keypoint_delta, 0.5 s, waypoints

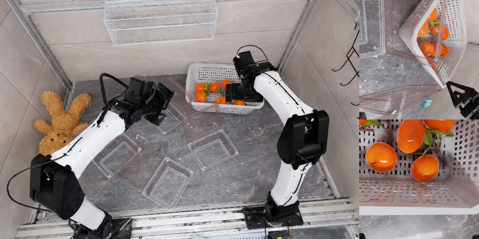R 239 715 575, 9 93 36, 99 -7 -8, 91. L -54 649 501, 51 65 56, 43 -76 48, 92. Camera 889, -2 83 55, 100 2 0

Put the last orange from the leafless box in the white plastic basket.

R500484486490494509500499513 L500499500498504498502497502
